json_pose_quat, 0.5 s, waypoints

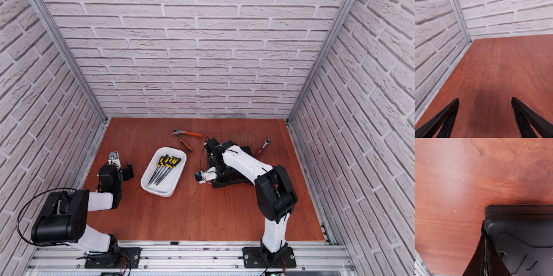R 294 -125 71, -2 -1 -100, 99 16 -3, 0. L 375 369 69, 85 30 -42, 25 -95 -17, 85. Camera -104 -48 901, 62 -1 -79, 0 -100 2
{"right": {"position": [0.294, -0.125, 0.071], "rotation": [0.005, -0.649, -0.760, 0.013], "gripper": 0.000}, "left": {"position": [0.375, 0.369, 0.069], "rotation": [0.140, -0.842, -0.061, -0.518], "gripper": 0.085}}

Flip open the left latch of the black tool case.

{"right": {"position": [0.260, -0.133, 0.077], "rotation": [0.010, -0.651, -0.758, 0.026]}}
